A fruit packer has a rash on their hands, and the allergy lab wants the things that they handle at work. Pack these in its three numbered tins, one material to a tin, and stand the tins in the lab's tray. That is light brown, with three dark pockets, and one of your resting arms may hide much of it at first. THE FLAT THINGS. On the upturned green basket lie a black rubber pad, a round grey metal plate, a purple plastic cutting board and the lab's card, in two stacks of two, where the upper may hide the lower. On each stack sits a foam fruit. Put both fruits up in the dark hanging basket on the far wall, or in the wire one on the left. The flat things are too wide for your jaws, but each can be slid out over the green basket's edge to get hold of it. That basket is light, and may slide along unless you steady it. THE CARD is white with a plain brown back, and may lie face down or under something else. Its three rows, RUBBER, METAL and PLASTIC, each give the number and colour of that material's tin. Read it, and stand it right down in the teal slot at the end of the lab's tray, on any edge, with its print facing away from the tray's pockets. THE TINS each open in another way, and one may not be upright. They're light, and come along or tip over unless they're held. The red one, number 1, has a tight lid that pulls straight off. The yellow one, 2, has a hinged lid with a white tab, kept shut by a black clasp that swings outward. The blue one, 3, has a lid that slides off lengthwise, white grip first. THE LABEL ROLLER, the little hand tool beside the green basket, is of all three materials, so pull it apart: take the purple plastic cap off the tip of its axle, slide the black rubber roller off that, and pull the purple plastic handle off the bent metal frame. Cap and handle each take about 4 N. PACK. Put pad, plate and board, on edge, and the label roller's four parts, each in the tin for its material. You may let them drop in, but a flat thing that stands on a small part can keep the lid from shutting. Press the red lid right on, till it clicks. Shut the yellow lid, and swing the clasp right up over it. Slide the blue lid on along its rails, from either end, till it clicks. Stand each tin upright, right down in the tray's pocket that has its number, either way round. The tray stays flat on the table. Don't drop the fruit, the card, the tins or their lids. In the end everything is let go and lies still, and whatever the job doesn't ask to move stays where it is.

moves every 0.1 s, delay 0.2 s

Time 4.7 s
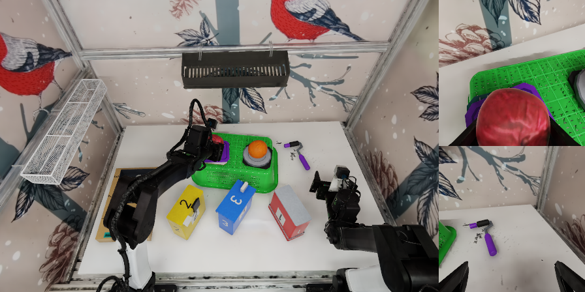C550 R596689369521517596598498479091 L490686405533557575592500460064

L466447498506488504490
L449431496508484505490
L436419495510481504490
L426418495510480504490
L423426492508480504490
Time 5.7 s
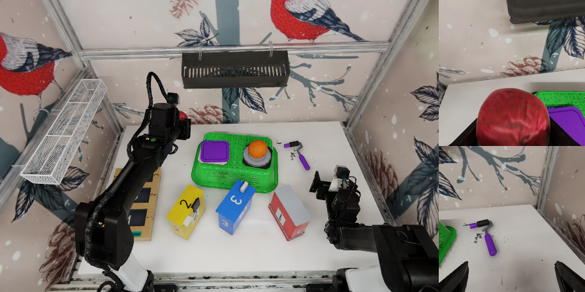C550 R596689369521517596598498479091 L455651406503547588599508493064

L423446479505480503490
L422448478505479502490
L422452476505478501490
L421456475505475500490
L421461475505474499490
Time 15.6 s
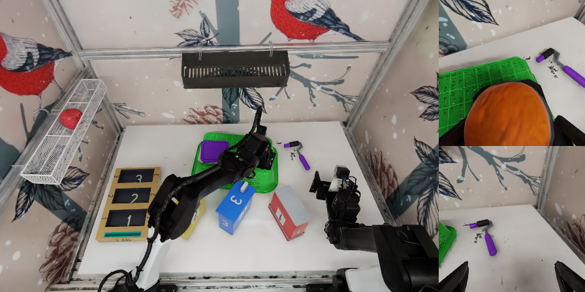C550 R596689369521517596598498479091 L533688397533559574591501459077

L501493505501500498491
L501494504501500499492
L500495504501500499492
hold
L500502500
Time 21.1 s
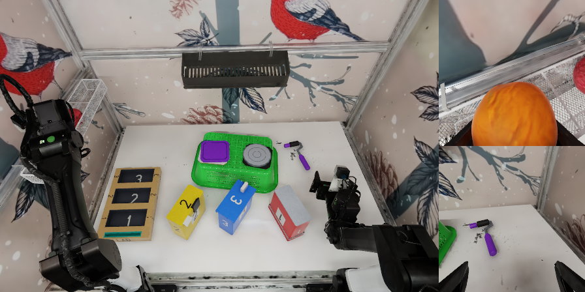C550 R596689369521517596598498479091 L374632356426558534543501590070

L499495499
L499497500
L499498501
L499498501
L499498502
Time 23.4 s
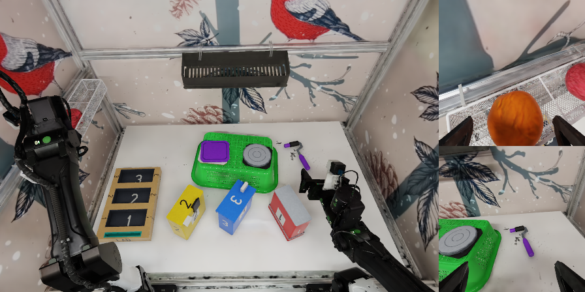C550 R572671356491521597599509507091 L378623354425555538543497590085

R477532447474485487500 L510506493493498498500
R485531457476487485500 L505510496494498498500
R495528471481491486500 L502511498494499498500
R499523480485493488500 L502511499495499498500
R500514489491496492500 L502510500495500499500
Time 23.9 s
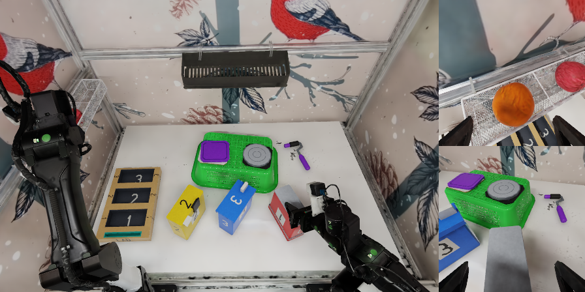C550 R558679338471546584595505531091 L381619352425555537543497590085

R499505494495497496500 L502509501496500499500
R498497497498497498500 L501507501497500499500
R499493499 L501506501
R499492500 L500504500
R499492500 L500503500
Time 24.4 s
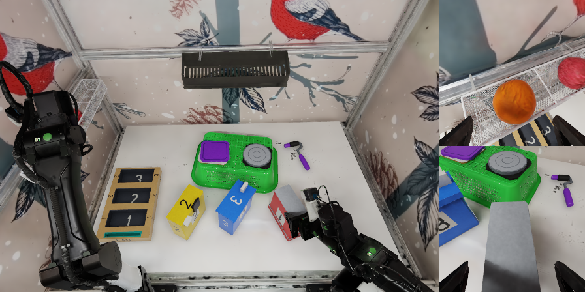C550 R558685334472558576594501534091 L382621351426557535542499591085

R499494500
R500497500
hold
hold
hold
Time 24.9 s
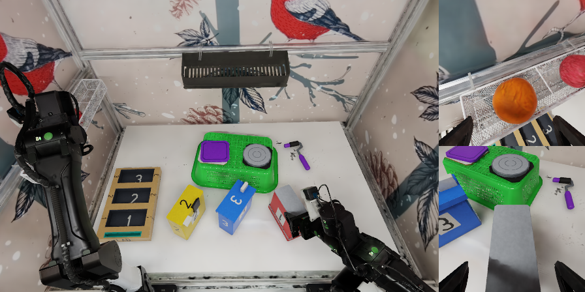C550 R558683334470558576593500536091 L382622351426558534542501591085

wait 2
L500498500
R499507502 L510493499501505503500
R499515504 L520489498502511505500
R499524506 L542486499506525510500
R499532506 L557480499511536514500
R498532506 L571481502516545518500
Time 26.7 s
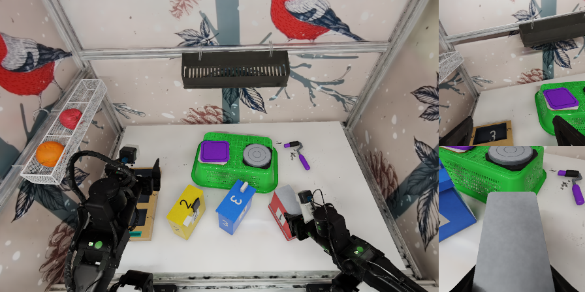C550 R557694337470557577593501536062 L448636352518509598596521481085

R501505498499500500460 L593495485541556518505
R502496498 L591498481543555518500
R502486498 L588499477546554517500
R503471498496503505490 L578496474546550514500
R504456499494505511490 L568496472545545512500
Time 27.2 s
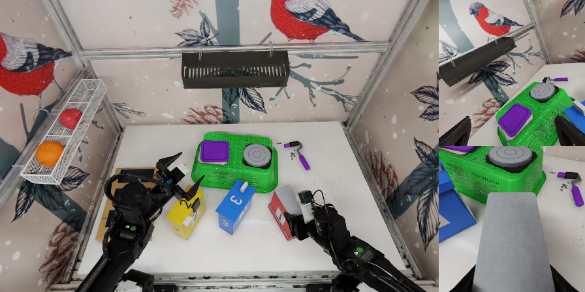C550 R557694337469556577593501536062 L483650354575495566559549436089

R507436505490510528490 L552487473542537509500
R506418511488514543490 L542481478538530506500
R499409521487515555490 L531481483532523505500
R488408525486512561490 L526489488526519505500
R473421528482506563490 L517493491518513504500
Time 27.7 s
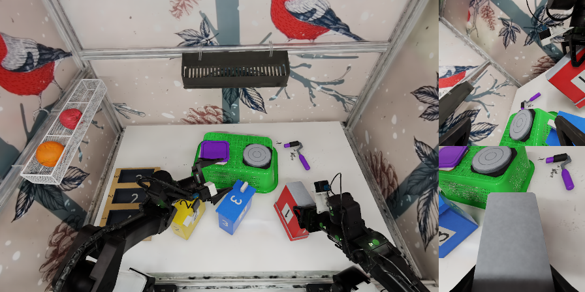C550 R564683338469562572595526518062 L503655350596490527525575439089

R464429529479503563490 L510495494512509502500
R451435529475499561490 L504495495507506501500
R444435530473497559490 L503495497505504500500
R443434523474495552490 L503495498504504500500
R445435516475494545490 L503494498504503500500
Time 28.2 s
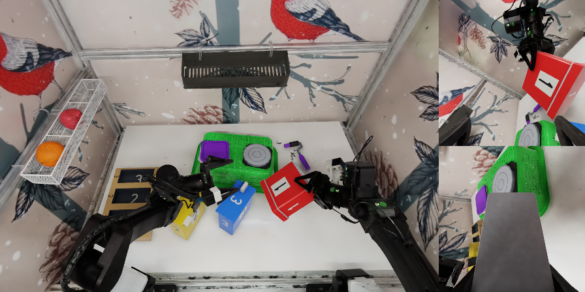C550 R559670349442557558556580478062 L508654347599490514516584448089

R453440504482493535490 L502496499503503500500
R461444498487492529490 L501497499
R474452496495494520490
R480456496501493515490
R485459498506493511490
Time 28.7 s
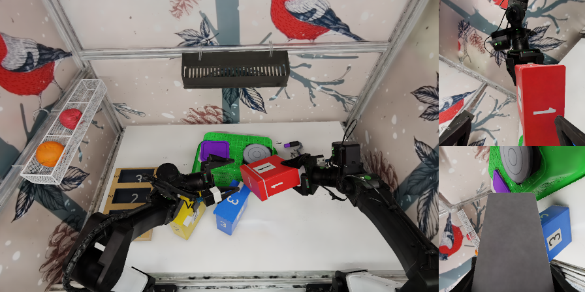C550 R546663356423547543520582446062 L508652347599489510514586451089

R488460500509494509490
R488461501510494508490
R489461501511494507490
R490465501510494506490
R493474500508495504490
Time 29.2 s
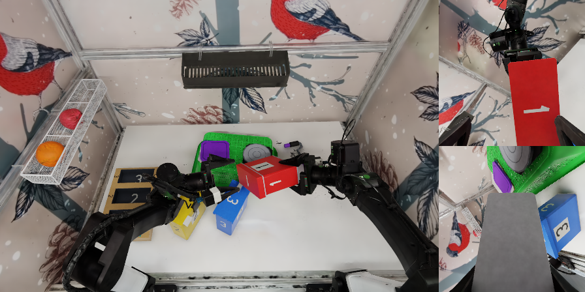C550 R543659355419542540514581444062 L508652347599489510514586451089

R496486499504497502490
R499497498
R500501499
R501502500
R501502500
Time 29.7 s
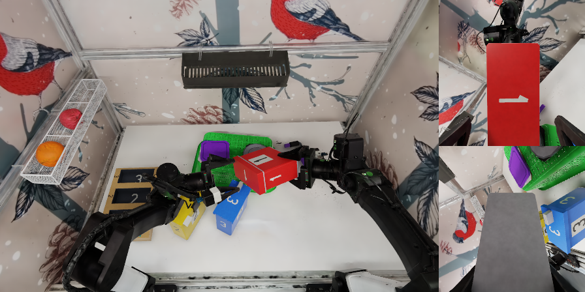C550 R541652355415535539513586450062 L508652347599489510514586451089

R501502500
R501502500
R501502500
hold
hold
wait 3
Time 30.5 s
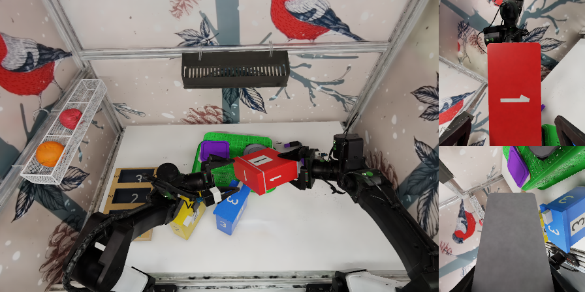C550 R541652355415536539513585449062 L508652347599489510514586451089

hold
hold
hold
hold
hold
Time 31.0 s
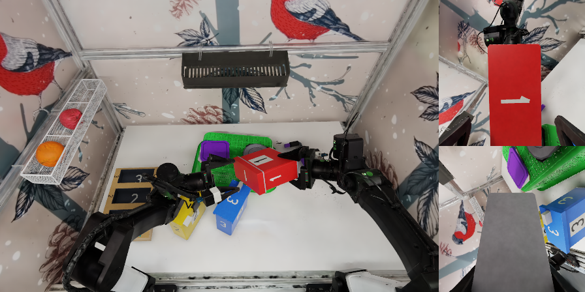C550 R541652355416537539513585449062 L508652347599489510514586451089

L507500500
L513499500499499501500
L520498500
L522499500
L521500502498498502500
L518503503497498502500
L512504503498498502500
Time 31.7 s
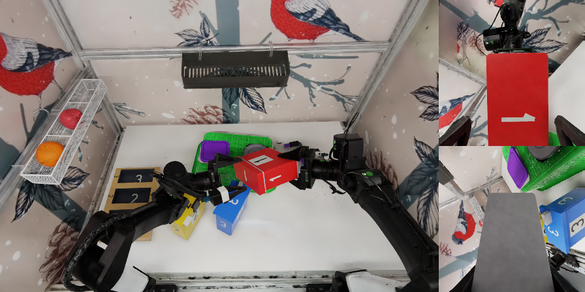C550 R541652355416537539513585450062 L515650346599489509514586451089

L506505503
L502505502
L501503501
L501502500
L501502499
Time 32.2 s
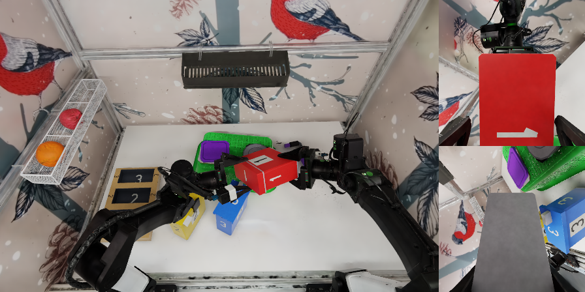C550 R541652355416537539513585450062 L518651347599490511514585449089

hold
hold
hold
L500500499500500500460
L500500499500500500460
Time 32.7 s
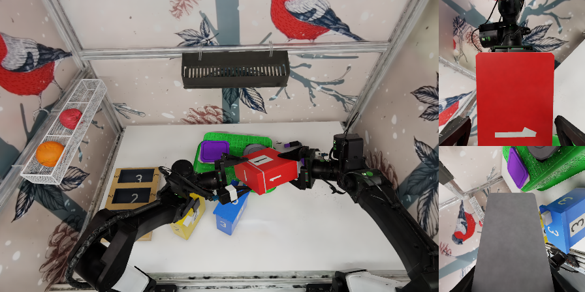C550 R541652355416537539513585450062 L518651347599491512513585449089

L500499500500500500460
L500499500500500500460
L500499500500500500460
L500499500500500500460
hold
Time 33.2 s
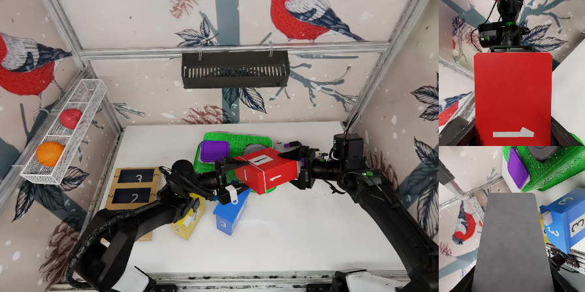C550 R542652355416536539513585450062 L518651347599491511513585449068

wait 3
L495499498
L491498496
L487498493
L484498490
L480498488
R502501501 L477498488
R503501502 L475498489
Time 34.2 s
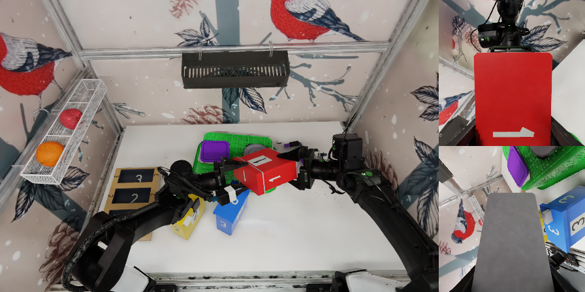C550 R540652354415536538514585450062 L517651346599492511513585449068

R504501503 L474498489
R503502503 L481499491
R502501502 L489500491
L495502492
L495504494
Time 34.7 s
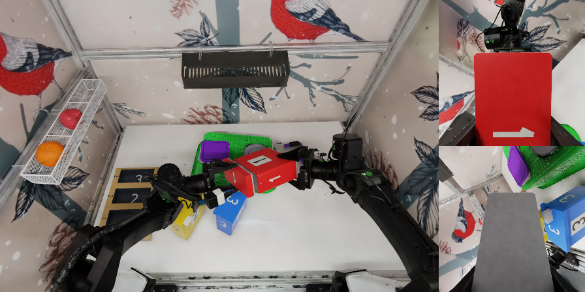C550 R541652355415536538514586450062 L510649343599491512514586451068

L495504495
L496502496
L497498497
L499496498
L499497499
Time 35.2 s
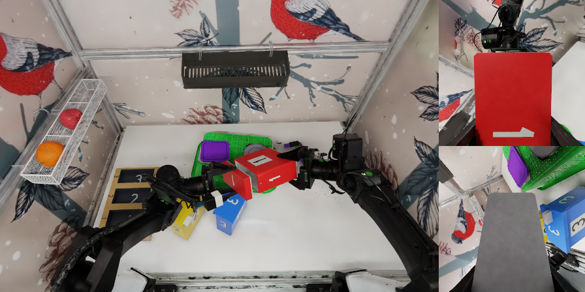C550 R541652355415536539514585450062 L509651342599492511513585448068

hold
hold
hold
hold
R504498490499499499490 L489500502495496499490
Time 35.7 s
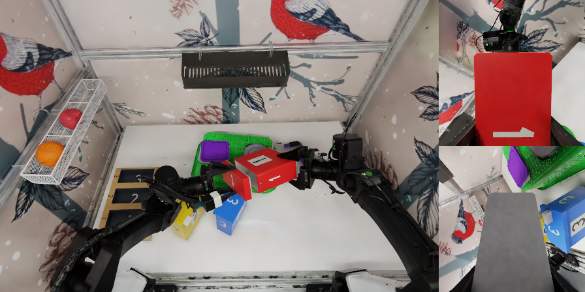C550 R541652355415536539514585450062 L509650342599491511513585450068

R507495480498498498490 L478500504490493498490
R516492459497496495490 L462502522479485496490
R522489441497494493490 L453504541468479494490
R526502437493491490490 L453513561458475494490
R525518439488488487490 L456522572451473493490
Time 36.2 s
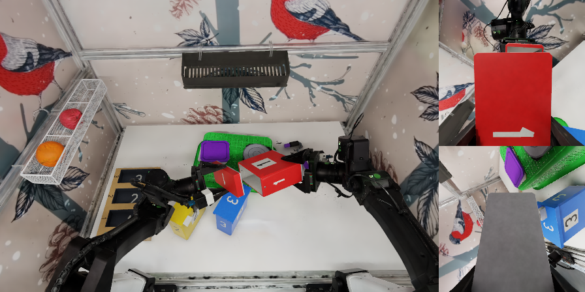C550 R546649348418541540518585450062 L498649347596490525523578441068

R521550453476484481490 L462528578448473494490
R518573463466482476490 L464533583448471495490
R510590476457480470490 L464542582447470496490
R505596484453479465490 L463551579447470498490
R496586486455479466490 L461559574448469500490
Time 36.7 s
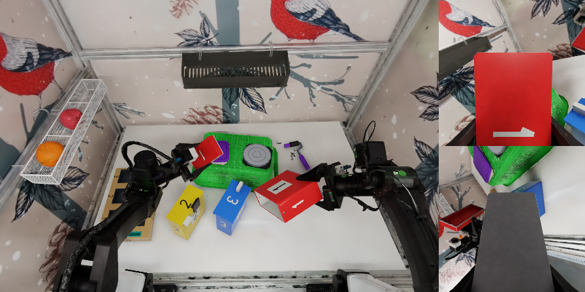C550 R556663337427566518543565438062 L482657376581509558552534422068

R493575488457481469490 L459564569448468502490
R497558485465487475490 L457570560450468505490
R501545481469492479490 L455574553451467507490
R505530475476496485490 L452580544453467509490
R505519474480498489490 L450583536455467511490
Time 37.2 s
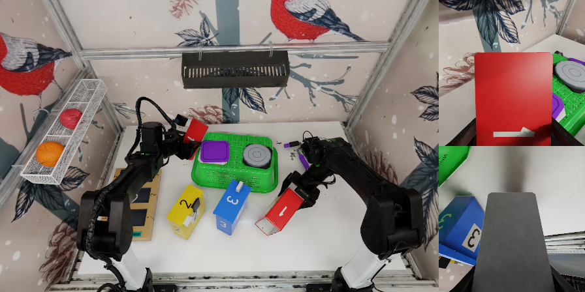C550 R551692342454585473574519435062 L468676406555548568580493440068

R505514473483499492490 L449585526458468514490
R504513473484500494490 L449584517461469516490
R504515473484500495490 L455574506467474516490
R504517472483500495490 L461564499473479515490
R504515469482500495490 L470548492479485512490
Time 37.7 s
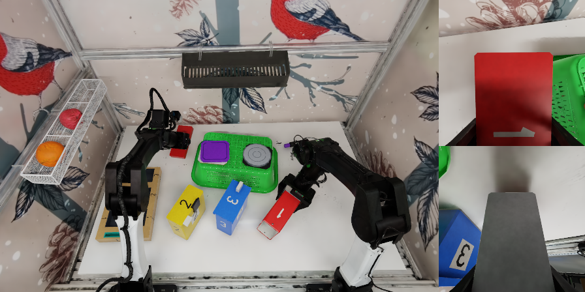C550 R551696342459586471575514436062 L452701421524580555596487477068

R505513468482500495490 L478536492485489510490
R505510468482500495490 L484528493488492508490
R505509468482500495490 L489525495490493507490
R505508468482500495490 L493520496493496506490
R505508468482500495490 L496517494494498504490
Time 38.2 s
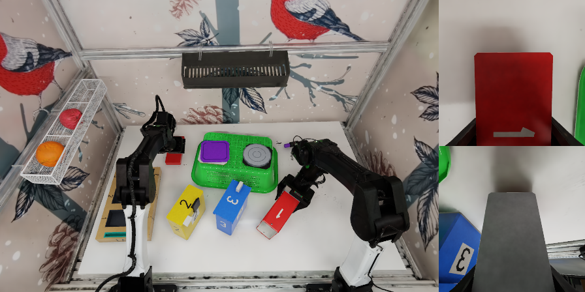C550 R551698343459586471575514436062 L443716422505591540600497497068

R505508470483500495490 L498513494495499503490
R505505474486499495490 L500512495495500502490
R504502482491499496490 L500512495495500502490
R504498489495499497490 L500512495495500502490
R503497494497500498490 L501510496496501502490
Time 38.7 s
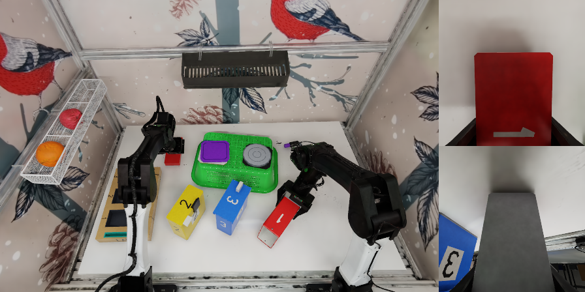C550 R552701337461583460576504435062 L442717421501592539600499499068

R502497496 L501507497497501501490
R500497498
R499498500
R499498500
R498498501
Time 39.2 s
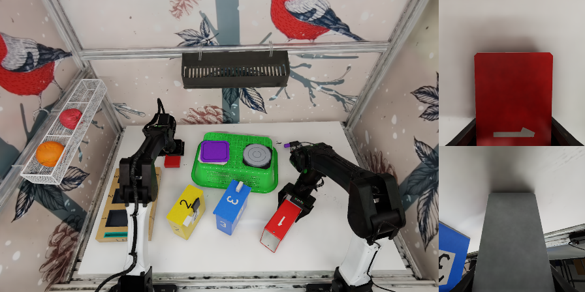C550 R553700335464583457576500435062 L441720420500594535600500500068

R498498501
R498498501
R498498501
R498498501
R499498501
R499498501
R499498501
R499499501
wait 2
